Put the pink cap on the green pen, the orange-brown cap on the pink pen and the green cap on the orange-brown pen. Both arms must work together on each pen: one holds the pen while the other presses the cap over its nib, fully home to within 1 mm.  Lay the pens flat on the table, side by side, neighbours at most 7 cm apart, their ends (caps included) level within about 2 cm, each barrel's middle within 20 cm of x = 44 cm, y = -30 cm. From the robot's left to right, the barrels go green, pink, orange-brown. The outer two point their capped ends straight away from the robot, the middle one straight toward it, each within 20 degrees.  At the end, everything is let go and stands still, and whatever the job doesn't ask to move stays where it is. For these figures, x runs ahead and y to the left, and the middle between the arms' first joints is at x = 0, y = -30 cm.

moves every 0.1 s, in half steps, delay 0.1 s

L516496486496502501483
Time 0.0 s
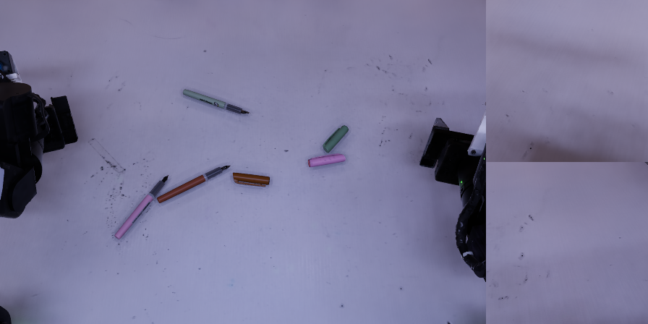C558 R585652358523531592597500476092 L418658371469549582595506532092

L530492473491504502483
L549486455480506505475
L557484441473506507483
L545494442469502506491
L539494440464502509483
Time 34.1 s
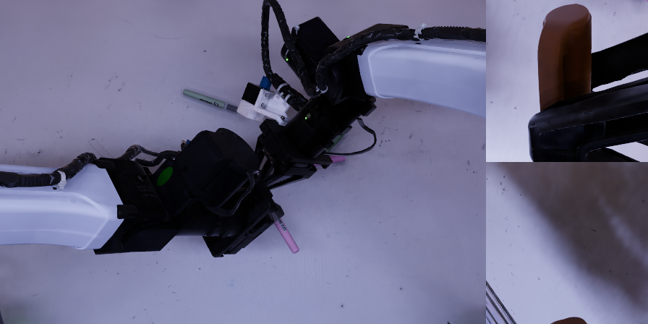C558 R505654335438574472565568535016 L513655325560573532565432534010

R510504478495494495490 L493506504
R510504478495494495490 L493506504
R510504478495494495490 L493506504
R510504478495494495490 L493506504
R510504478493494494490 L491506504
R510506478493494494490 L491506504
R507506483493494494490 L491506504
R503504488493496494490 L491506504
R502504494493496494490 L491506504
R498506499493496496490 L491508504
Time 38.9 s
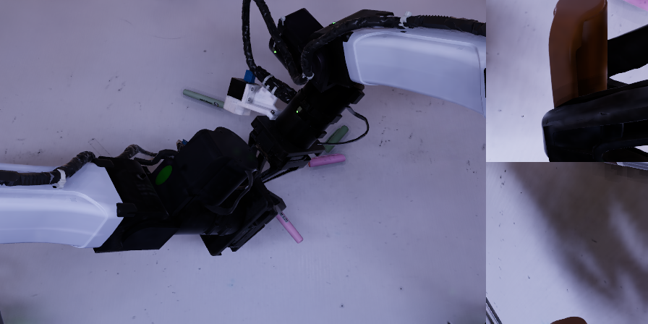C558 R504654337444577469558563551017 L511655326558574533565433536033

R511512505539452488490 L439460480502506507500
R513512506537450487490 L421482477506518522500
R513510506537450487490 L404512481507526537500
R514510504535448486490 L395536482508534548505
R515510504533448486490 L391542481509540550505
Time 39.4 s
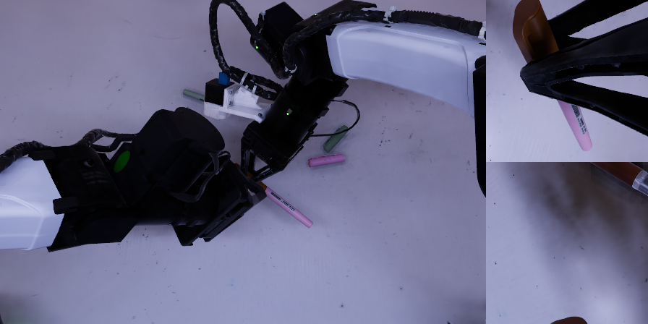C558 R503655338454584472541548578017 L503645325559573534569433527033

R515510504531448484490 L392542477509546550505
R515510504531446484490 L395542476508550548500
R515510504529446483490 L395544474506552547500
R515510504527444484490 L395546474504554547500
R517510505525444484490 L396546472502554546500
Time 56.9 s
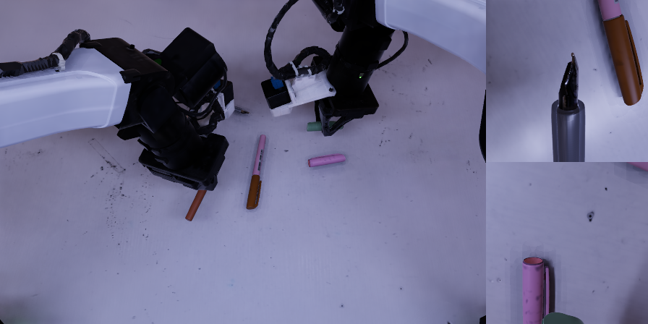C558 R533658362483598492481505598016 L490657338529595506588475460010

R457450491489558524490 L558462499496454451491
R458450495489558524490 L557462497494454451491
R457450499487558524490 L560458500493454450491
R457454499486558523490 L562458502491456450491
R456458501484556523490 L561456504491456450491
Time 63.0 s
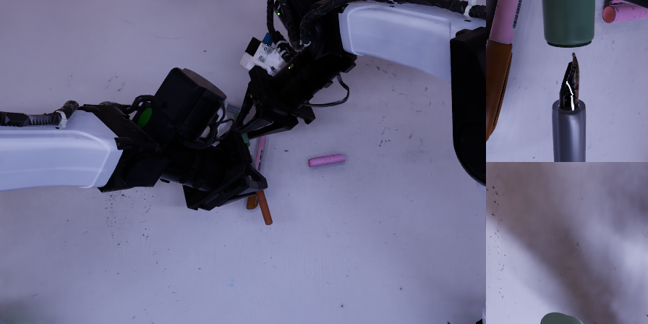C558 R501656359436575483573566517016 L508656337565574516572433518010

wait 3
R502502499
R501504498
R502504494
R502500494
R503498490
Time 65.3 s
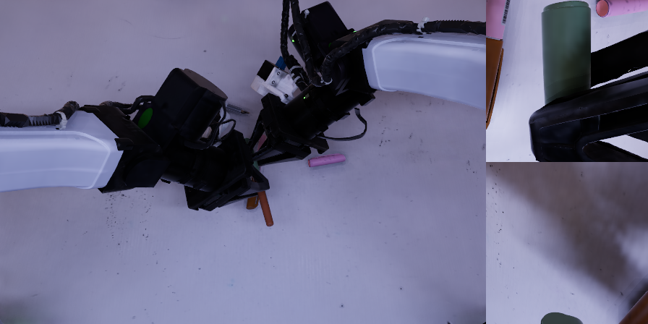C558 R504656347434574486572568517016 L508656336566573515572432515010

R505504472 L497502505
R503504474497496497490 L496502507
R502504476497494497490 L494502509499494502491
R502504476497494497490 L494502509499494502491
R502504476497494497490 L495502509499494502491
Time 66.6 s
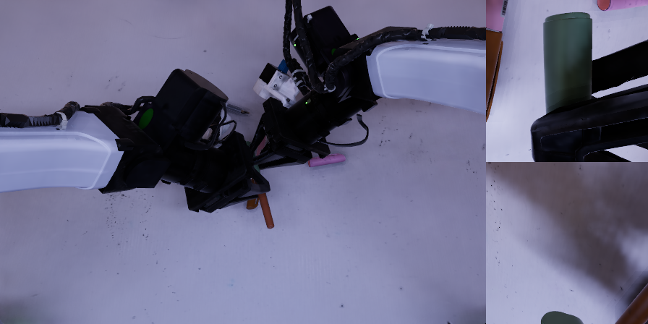C558 R504656346434574488572567517016 L509656335566574514572432516010

R503502482495494497490 L495502509
R503502482495494497490 L495500509
R505502483495496497490 L495502509
R505502483495496497490 L497500510
R502502492494496498490 L497500510
R500502500494496498490 L497500510
R498502506494496498490 L495500509
R495502511494496498490 L495502509
R494504509494496500490 L494506507501498502523
R494506507495498503490 L495506505503498503523
R497506505493500502490 L496506501503502503518
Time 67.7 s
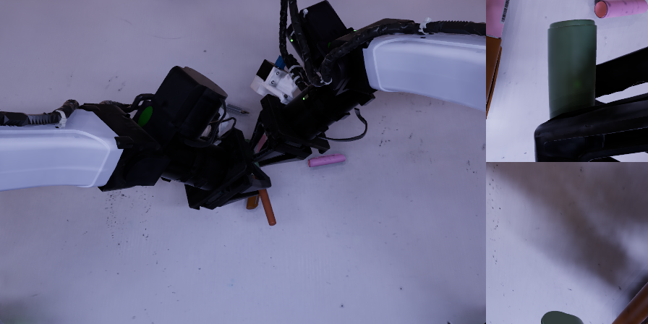C558 R505655346436576486573565519016 L507656337565574517571433520023

R494506509493502502490 L512498487505510497500
R494506509493502502490 L513498489505510497500
R494506509493504502490 L511498489505510497500
R493506511493504504490 L499484487505510497500
R494504509495504505490 L488470484503508497500
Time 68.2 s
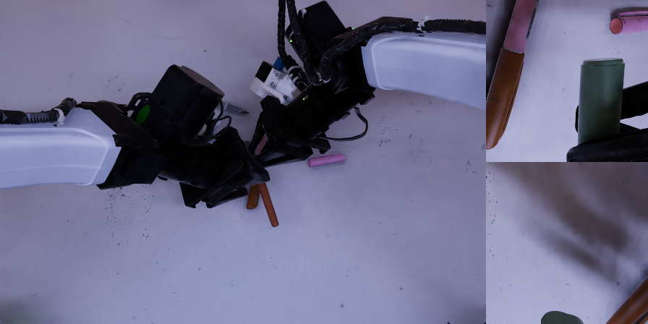C558 R505656346437576484573565520016 L506656338563575518572434521032

R495502511497504503490 L474458489503510497500
R497500512 L462448494503512497500
R501498519 L459460506508522502500
R506500522505504497490 L464472509512530507500
R512502526504504493490 L475476516518544511505
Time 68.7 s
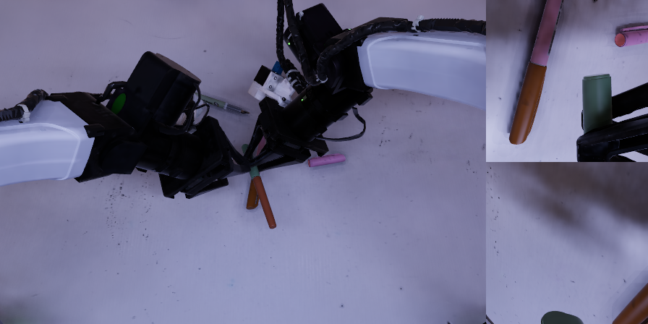C558 R504656345436574482573567517016 L499653340560577521575436517032

R518504526504504486490 L482476520522552510505
R523508523504506478490 L483482524524556513506
R527514522503508472490 L482492522523560514500
R530516520503510464490 L484496521521562514505
R532518521503512459490 L486494523522562512500
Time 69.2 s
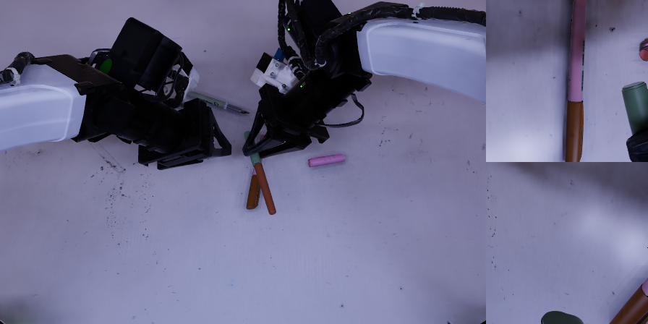C558 R505655350439578485577563515016 L491652348554582519584447489041

R534520521504514455490 L486492523522562512500
R535520518505514452490 L486492523522562512500
R534522513505514450490 L487492524520562510500
R536522514505514450490 L487494526520562510500
R539522517505516450490 L486494527518562511500
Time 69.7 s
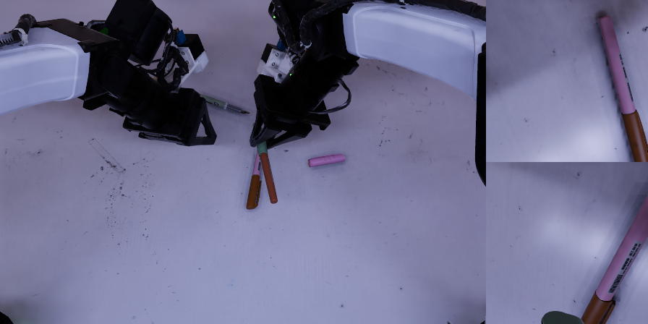C558 R508655354456589490589545510016 L485654357548586515582462456043

R541522517506516448490 L486494527518564511500
R541522517508516448490 L486494529518564511500
R541522515508516448490 L482496528516562510500
R541524515509514453490 L482500528516562510500
R543524516510514455490 L482500528514562510500
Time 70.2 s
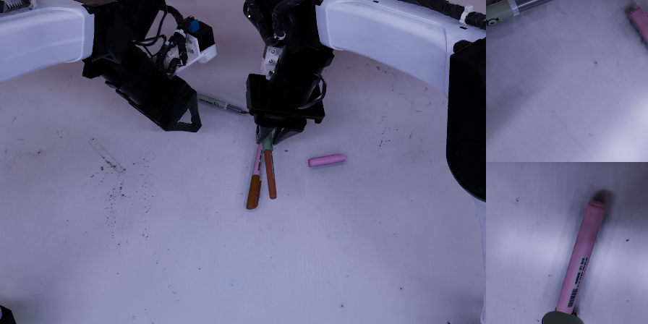C558 R510658357478597494597522503016 L480655366542590511566478428043

R541524515508512461490 L482500528514562510500
R540522515509510465490 L482498528512562509500
R533526515508506471490 L483498526510562509500
R531530515508504477490 L483498524510562509500
R526534513507502481490 L485498519509562506500
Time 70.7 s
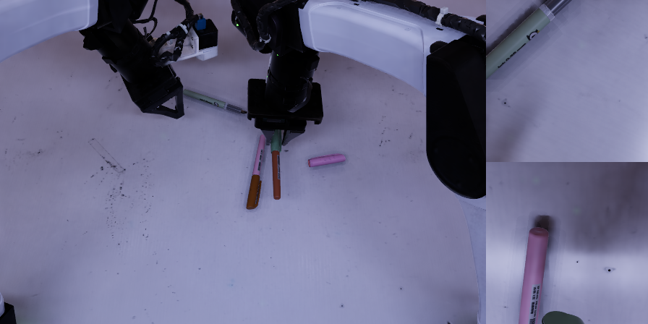C558 R514662359493600497600507498016 L475657375534594508539493408043

R522536512506502485490 L486500513506562508500
R520540510506500487490 L491498510504562507500
R521544506506500487490 L495498505504562507500
R521542506506500487490 L496498501503562505500
R521536508506500487490 L495498497501560504500
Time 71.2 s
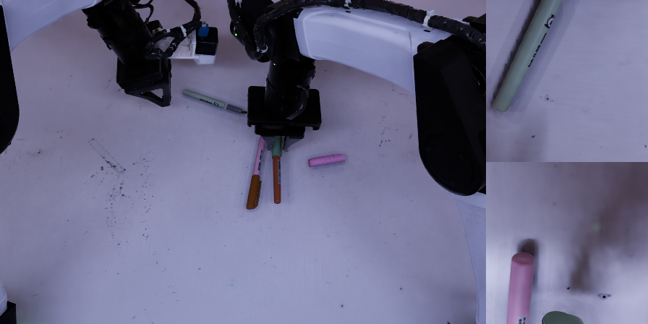C558 R515667360495600497600505497016 L471658381527596505505504400043

R519528507506500487490 L500496492498544501500
R519526505506500487490 L500496492498542501500
R522528504505500489490 L500496492496542501500
R522526504505500489490 L504496493495534497500
R522530504503500488490 L504498493493526496500
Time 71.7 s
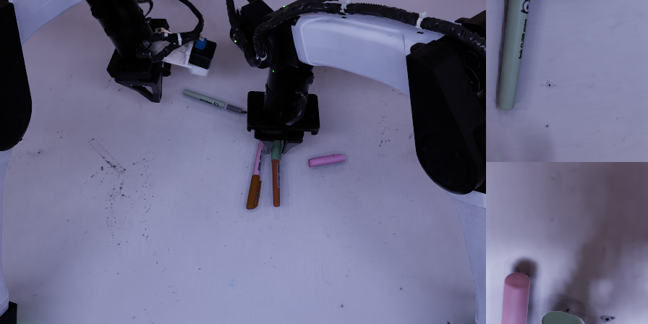C558 R515670360495600498600505497016 L469658384521598503477508403043

R519530505505500489490 L500498492491520495500
R520528503505500489490 L502496492491514494500
R520524501504500486490 L505496489492510492500
R520518503504500486490 L509496484490506491500
R522514504503500488490 L512496485490504491500
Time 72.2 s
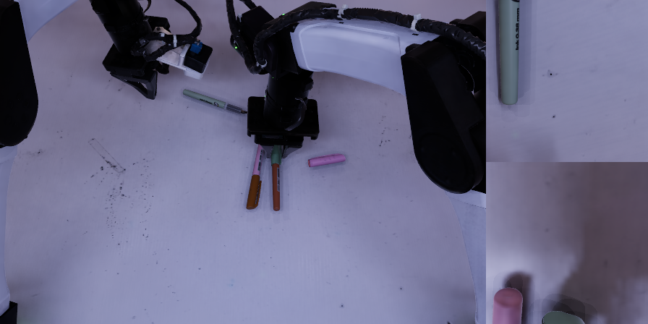C558 R515672360495600498600505497016 L467659385519598502467508406043

R519510505505500489490 L513496483490502491500
R519508505505500489490 L512496485490502489500
R517508505505500489490 L514496485490502489500
R514508502502500492490 L513496489492500490500
R511506499 L510496494496500493500
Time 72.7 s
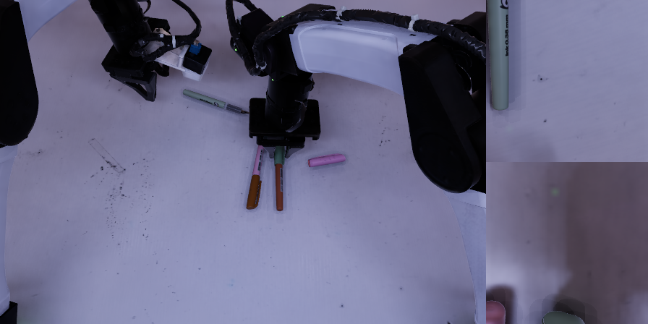C558 R516673361498600500600502497016 L468658384520598499466506406043

R504504499 L507498496
R502504499 L504498499
R502504499
R501504498
R501504496
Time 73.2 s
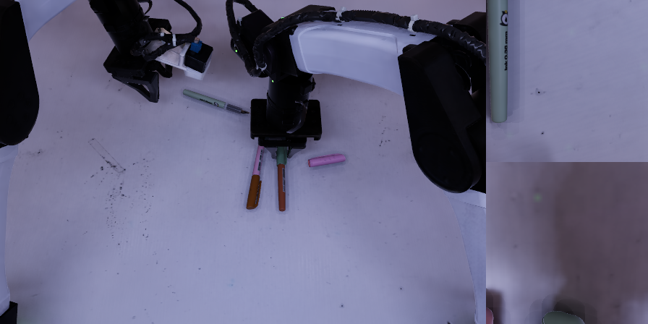C558 R517674361500600500600500497016 L469658383523597497466505406043

R501502496
hold
R501502498
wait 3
R501502498500500500517
R501502498500500500517
R501502498500500500514
R494504498
R492502498
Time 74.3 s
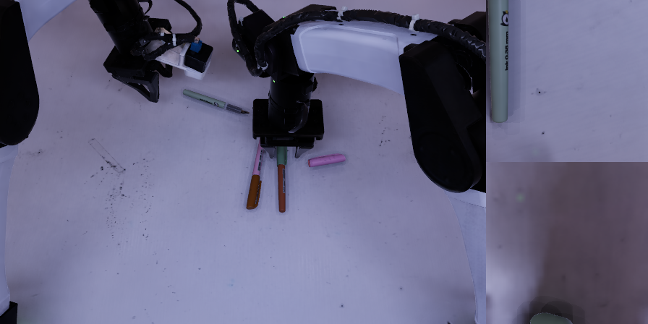C558 R518674361501600500600499497031 L469658383523597497466505406043

R492502498
R492478500 L501500502
R492452500503500505500 L505500505
R491424502505500505500 L509500506
R489396503506498508500 L511504505
R485398508510498509500 L509506498
R492398506510486509500 L509508496
R499402502508474508500 L509506496
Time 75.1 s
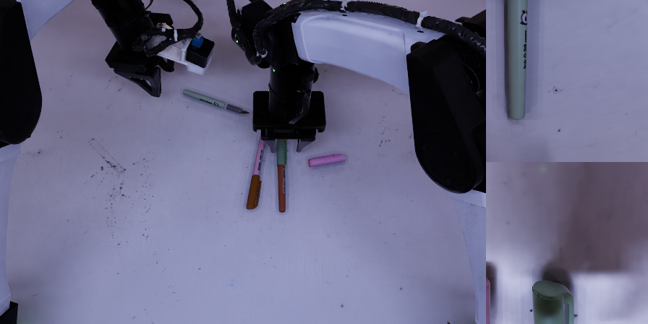C558 R518668361502600499600498497032 L470657386524597499466507406043

R506412500509460506506 L513506497
R510418503508450508506 L516506496
R512426503508444508506 L517506492493500502500
R514436504509440506500 L517506492493500502500
R515444504509438506500 L517506492493498502500
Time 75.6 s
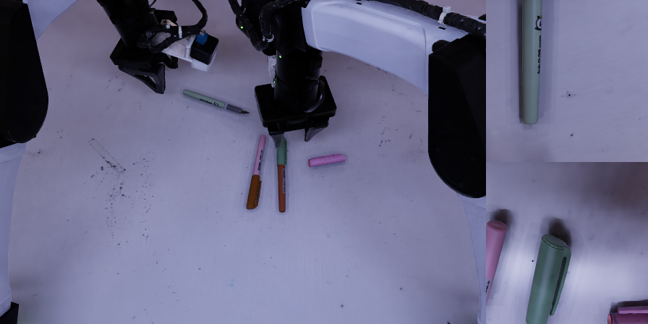C558 R520661360502600499598498521039 L471657387524597500466508406043

R516448502509436506500 L515506492495498503500
R518452501507436506500 L517508490
R518454501507436506500 L517508492
R518454503507436506500 L516508494
R518456501508436508500 L516506494
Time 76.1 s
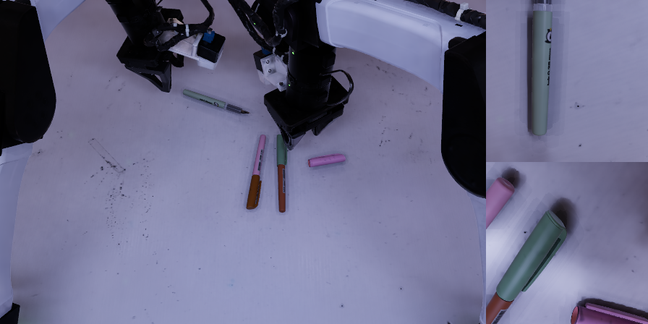C558 R525660359502600498584499554040 L474657388524597500466508406043

R518456503508436508500 L514506493493500502500
R518458503508438508500 L514506493493500502500
R514458508510436509500 L514508493493500502500
R512462507510436509500 L515508490493500502500
R512462507510436509500 L517508490493500502500
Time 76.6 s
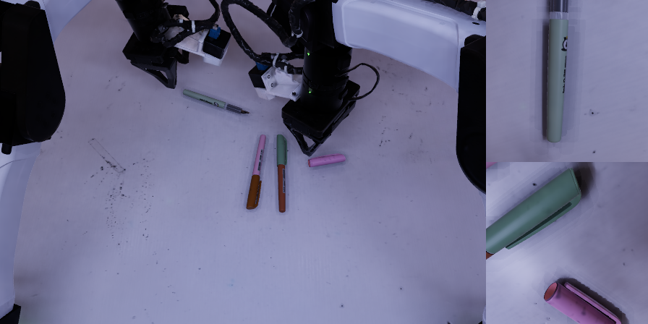C558 R530661358503600496559502581040 L476657390524597500466508406043

R514462508510436509500 L519506491
R514462508510436509500 L517506490
R514462508510436509500 L515508490
R512464509510436509500 L515508490495498503500
R512464509510438509500 L517508492
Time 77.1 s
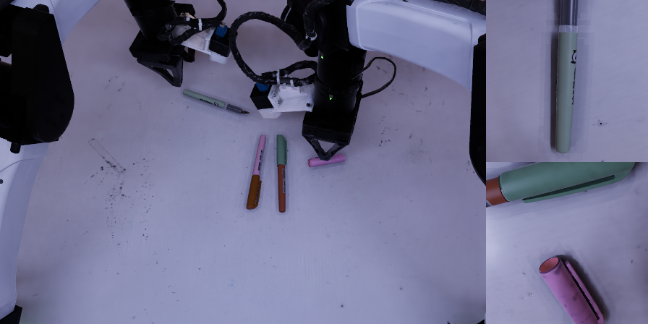C558 R534661357504600495526504596040 L478657390524597499466508406043

R508462510510454509500 L513508491
R508462510510454509500 L514508493
R508460510510452509500 L512508493495498503500
R506460508510460509500 L510508492
R506460508510464509500 L513508491493500502500
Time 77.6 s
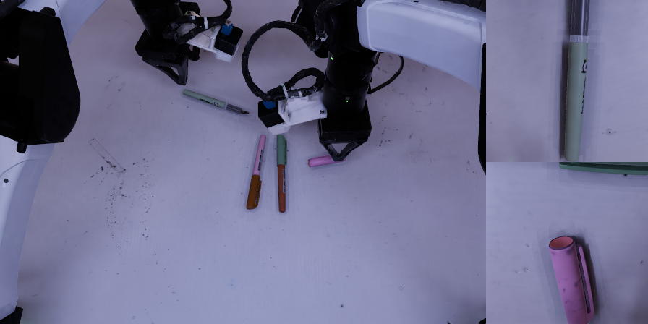C558 R538662357504600495498505600040 L480657391524597500466508406043

R508462508510468509500 L513508491493500502500
R506462508510474509500 L513508491
R502462509510482509500 L508510486493500502500
R496460507510490509500 L507508483493500502500
R494460509511494507500 L506508485
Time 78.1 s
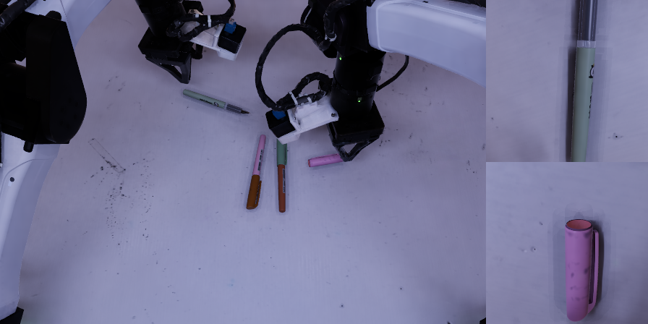C558 R540662357504600495483505598040 L481657392524597499466508406043

R494460507509496506500 L506508487
R494462507509498506500 L506508487
R494466507509498506500 L505508491
R495476505505498505500 L502506494
R495488503 L499506498
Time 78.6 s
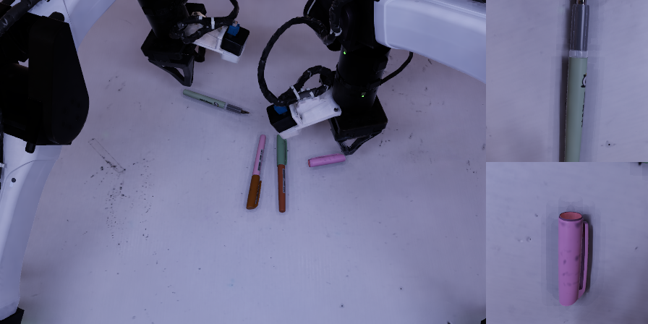C558 R540658358502600499481501598040 L482657391523597498466506406043

R496496501 L499506498
L498504499
hold
R499504498
hold
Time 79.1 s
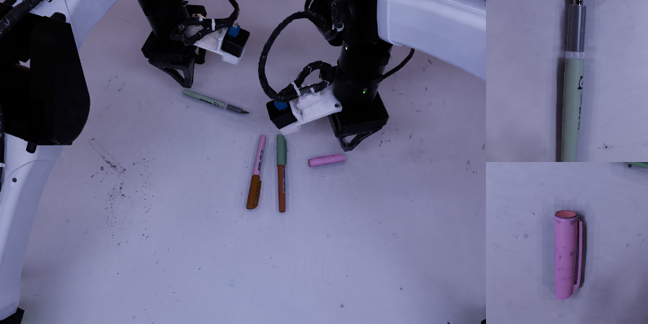C558 R539657358501600500480500598040 L482658390523597497466505406043

hold
hold
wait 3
R500518500 L509512498
R500534500 L518526494
R500550500 L524536494499504502500
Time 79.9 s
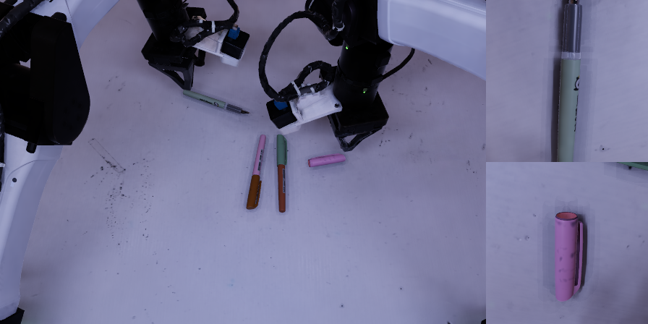C558 R539657358500600500480500598040 L482660389522597496466503406043

R500562500498502499500 L533534499502506501500
R499562502 L531528506502506501500
R499558504 L525530507501506502500
R497550503 L516524509
R497544503502504501500 L514514510502504501500
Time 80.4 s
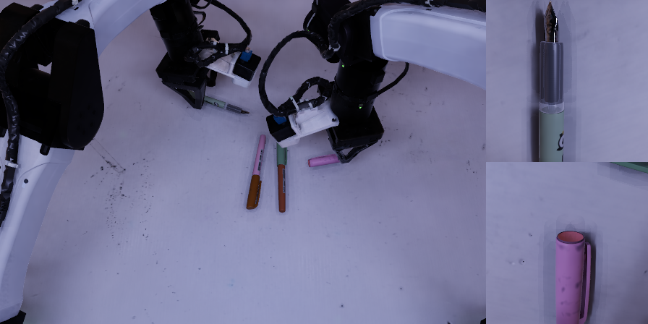C558 R539665358500600499480501598040 L486669387520597491463499407043

R498540501 L511508511504504499500
R498538499 L512510509
R500538500 L509512505
R500538500 L509512505
R501532498 L507512504
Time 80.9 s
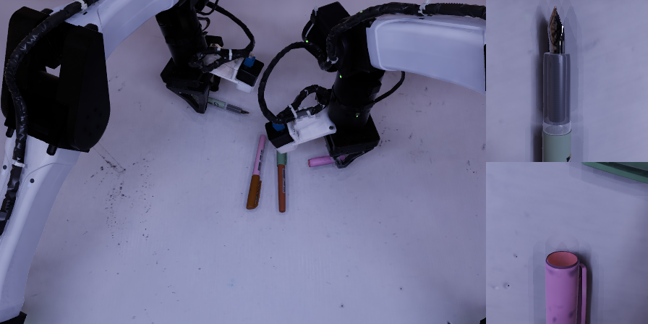C558 R539669359500600501480499598040 L487672387520598490463498407043

R501532496 L509512505
R501534496 L509512506
R502532494 L507512504
R502528494 L507508504
R502522494 L507506504
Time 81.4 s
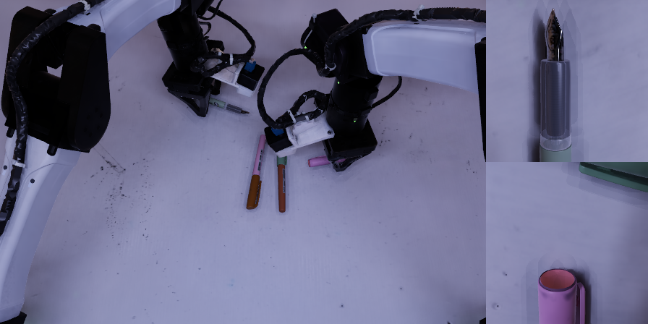C558 R539672359500600501480499598040 L487674387520598490462499407043

R502518494 L507506504
R502518494 L507506504
R502516494 L507506504
R501510496 L505506503
R501508498 L506506502
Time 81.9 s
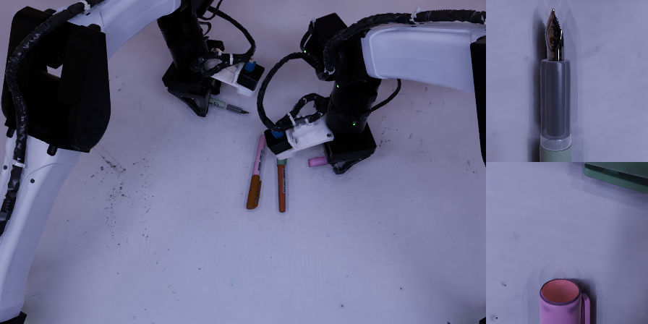C558 R539674359500600500481500598040 L487674387520598491462499407043

R501508498 L504506501
R501508496 L500506500
R501508498 L501506498
R501508498 L501506498
R501508496 L499506498
R501508498 L501506498
R501508498 L501506498
R501508496 L501506498
R501508496 L501506498
R501508498 L501506498
R501506498 L501506498
R501504498 L501506498
R501504498498500499470 L501504498499500502464
R502504499498500499470 L501504498499500502464
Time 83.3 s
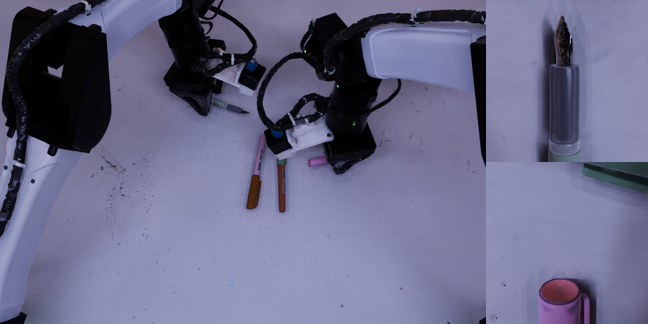C558 R539674358500600500482500598033 L488674388521598492462500408034

R502504501501500498483 L499506498499500502482
R500504500501500498493 L496506499
R500504500501500498493 L496506499
R502504501501500498493 L497506497
R501480502 L495480497500500500504
R501456504502500501490 L493454494502500501500
R501426504504500501490 L492424490504500499500
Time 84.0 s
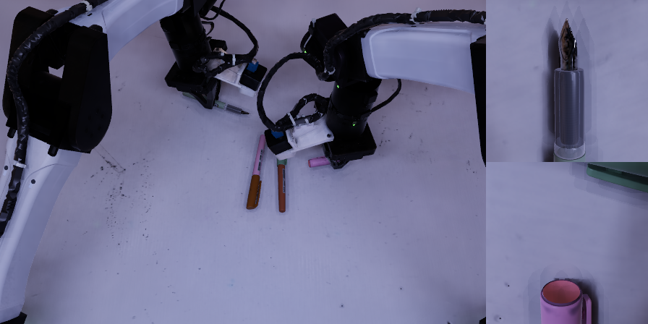C558 R539674358500600500482500598017 L488674388520598492462500408011

R500400508508500502490 L491394487507500498500
R496390507509498505490 L490378483505496497490
R497388505511496505490 L490366483504492493490
R494402507512494507490 L491372481501480490491
R492418508512490507490 L491386473493470486491
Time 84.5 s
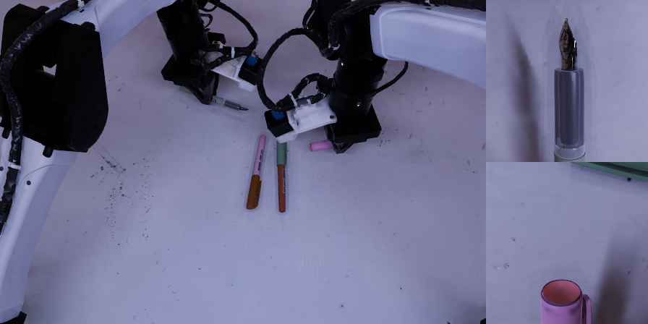C558 R538663360499600502482498598017 L487666385519598491462499407010

R484430512516484510490 L491400463486458482491
R478434519521480516490 L494416453478452480491
R472438528528474520490 L492428452475446479491
R466440534533470523490 L494432459477444477491
R464450536537468524490 L493436463477442477491
